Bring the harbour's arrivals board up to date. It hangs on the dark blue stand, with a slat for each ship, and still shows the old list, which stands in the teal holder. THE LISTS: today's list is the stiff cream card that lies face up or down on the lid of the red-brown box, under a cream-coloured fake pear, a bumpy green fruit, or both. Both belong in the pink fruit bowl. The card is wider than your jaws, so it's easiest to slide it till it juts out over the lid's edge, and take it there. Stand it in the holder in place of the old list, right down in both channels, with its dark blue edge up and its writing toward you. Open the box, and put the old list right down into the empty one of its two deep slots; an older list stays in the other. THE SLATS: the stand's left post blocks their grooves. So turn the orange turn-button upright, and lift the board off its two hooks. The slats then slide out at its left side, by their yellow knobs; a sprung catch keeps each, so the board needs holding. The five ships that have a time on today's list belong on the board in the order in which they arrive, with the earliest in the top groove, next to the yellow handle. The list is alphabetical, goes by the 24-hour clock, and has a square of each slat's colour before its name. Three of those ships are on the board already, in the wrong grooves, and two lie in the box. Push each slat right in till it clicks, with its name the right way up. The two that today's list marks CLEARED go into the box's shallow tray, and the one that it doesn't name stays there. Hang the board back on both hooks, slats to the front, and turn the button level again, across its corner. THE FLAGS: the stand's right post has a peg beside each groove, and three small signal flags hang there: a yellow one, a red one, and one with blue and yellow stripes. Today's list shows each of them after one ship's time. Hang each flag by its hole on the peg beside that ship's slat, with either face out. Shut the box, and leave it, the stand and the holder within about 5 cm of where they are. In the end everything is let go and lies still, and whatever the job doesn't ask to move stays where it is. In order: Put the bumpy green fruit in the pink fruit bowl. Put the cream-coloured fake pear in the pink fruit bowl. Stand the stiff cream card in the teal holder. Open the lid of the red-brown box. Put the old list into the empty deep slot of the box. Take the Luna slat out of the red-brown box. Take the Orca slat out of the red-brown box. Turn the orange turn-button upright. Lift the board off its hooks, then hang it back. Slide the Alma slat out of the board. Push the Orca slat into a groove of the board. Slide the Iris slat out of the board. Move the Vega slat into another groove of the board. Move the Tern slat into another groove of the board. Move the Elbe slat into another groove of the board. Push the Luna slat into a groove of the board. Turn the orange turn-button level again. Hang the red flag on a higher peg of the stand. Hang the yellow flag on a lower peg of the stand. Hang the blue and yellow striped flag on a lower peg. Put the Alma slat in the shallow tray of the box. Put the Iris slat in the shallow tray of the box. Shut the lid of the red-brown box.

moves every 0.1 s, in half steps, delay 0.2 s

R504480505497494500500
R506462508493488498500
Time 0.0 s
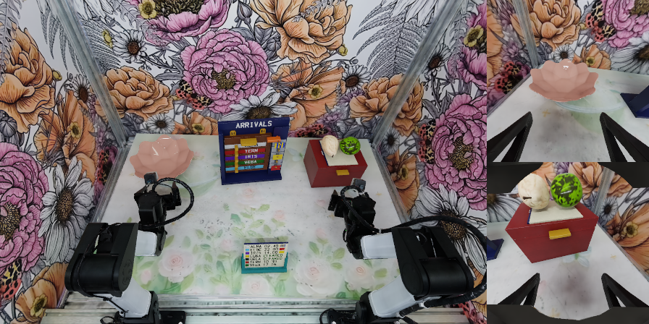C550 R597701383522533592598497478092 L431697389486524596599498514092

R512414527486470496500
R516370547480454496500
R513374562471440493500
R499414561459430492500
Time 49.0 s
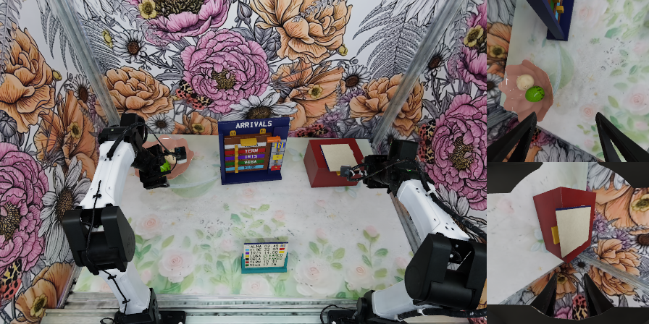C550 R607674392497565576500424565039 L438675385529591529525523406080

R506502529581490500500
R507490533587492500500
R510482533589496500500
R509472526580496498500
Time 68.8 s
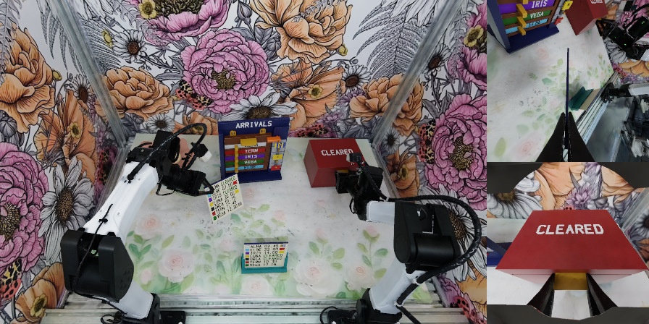C550 R597698406495542591600499506044 L479670363570570515566445448003

R497502500498500501495
R497492500500500500508
R498482501
R498468501503500500500
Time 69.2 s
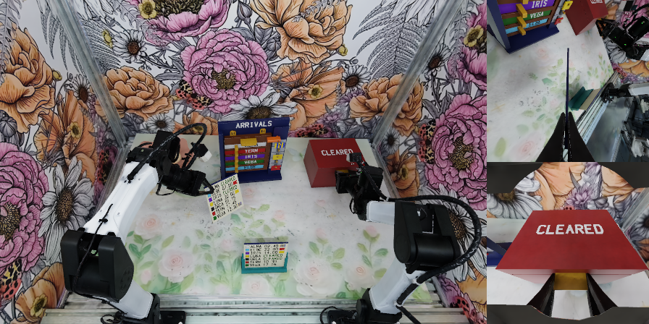C550 R597698406495542591600499506044 L479670363570570515566445448003

R498454504506500500500
R496428511510500499500
R496404517514500501500
R495380531520500502500
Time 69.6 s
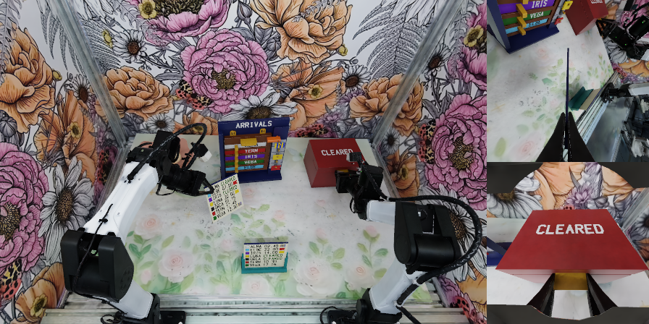C550 R597698406495543590600499506044 L479670363570570515566445448003

R494358542527500501500
R491342557535500501500
R491324573544500502500
R490312587549500503500
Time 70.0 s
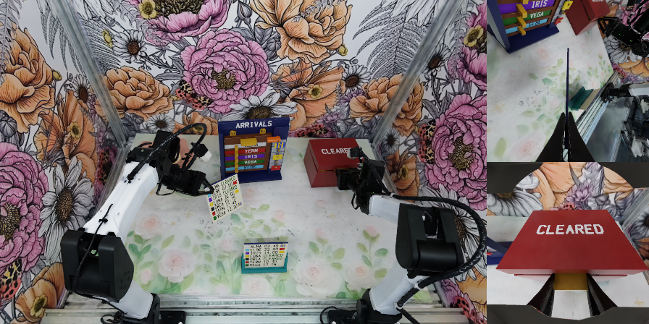C550 R597695406495549587600500506044 L479670363570570515566445448003

R489304598555498503500
R489328601551500501500
R488376594538500502500
R489422588525502502500
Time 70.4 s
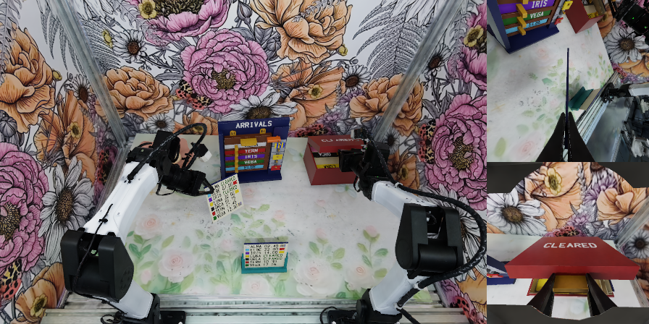C550 R596679415494540592600500507044 L479670363570570515566445448003

R489438586521502503500
R490450587521502503500
R489460588518502503500
R489472588518502503500
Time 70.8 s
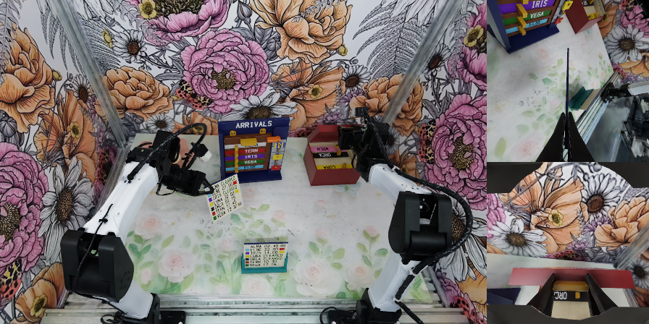C550 R595664430493525597600499507044 L479670363570570515566445448003

R487480587515502503500
R490490572513502502500
R491496557510502502500
R491500545508502501500
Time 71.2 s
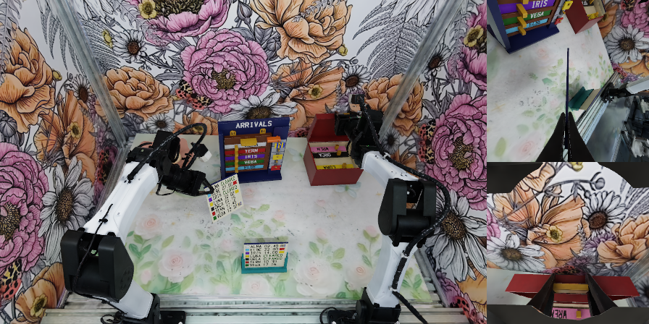C550 R594659446493515599600499507044 L479670363570570515566445448003

R492502541508502501500
R493504538507502499500
R492504533507502499500
R491504523
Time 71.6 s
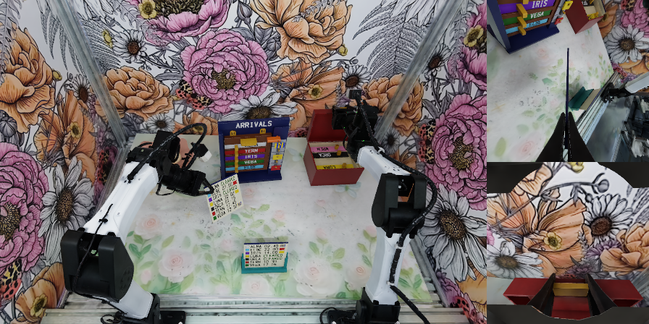C550 R594659453493512599600500507044 L479670363570570515566445448003

R493502514
R494502508
R494502508
R494502508
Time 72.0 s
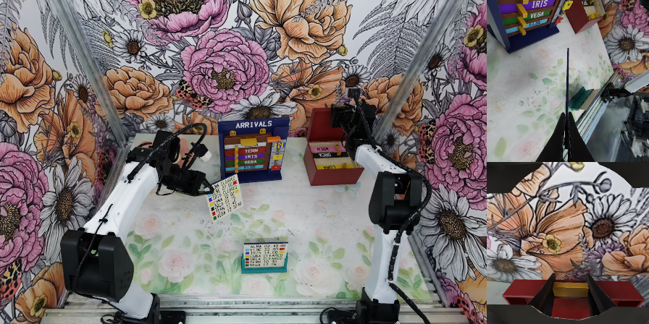C550 R594659456493510599600501507044 L479670363570570515566445448003

R494502508
R494502505
R495502504
R494502502
R494502502
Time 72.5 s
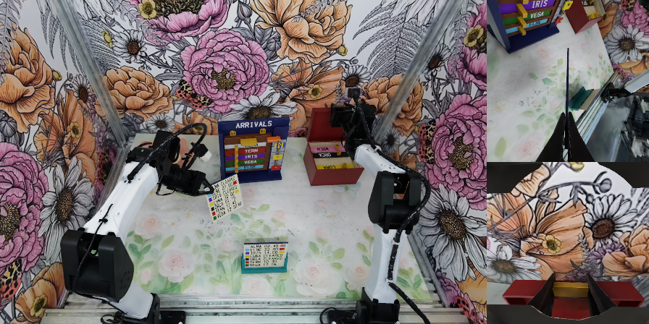C550 R594659457493509599600501507044 L479670363570570515566445448003

R496502501
R496502501
R494502500
R494502500
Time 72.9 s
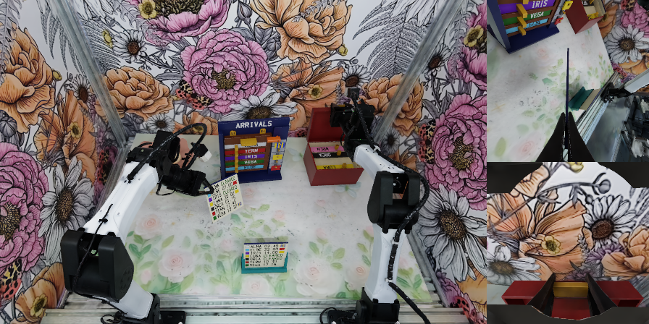C550 R594659457494509599600500506044 L479670363570570515566445448003

R496502498
R494502500
R496502498
R497502500
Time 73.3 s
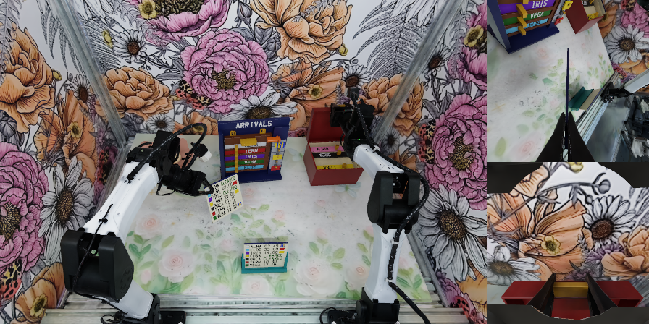C550 R594659457495509599600500505044 L479670363570570515566445448003

R496502498
R497502500499498498518
R497502500499498498518
R500502500497498503511
R513502500498500507500
R512500498496500508500
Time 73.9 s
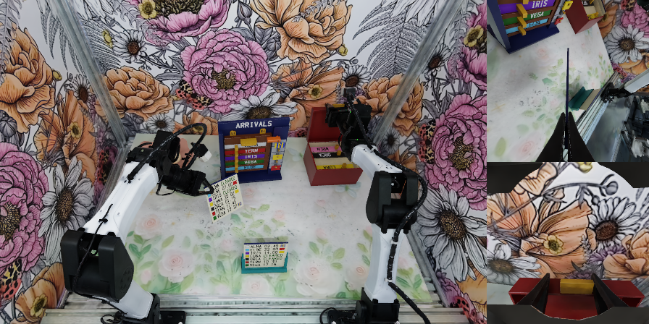C550 R591660457495509599600496506061 L479670363570570515566445448003

R512500498498500507500
R514500483498500507500
R513498466498500507500
R513496441
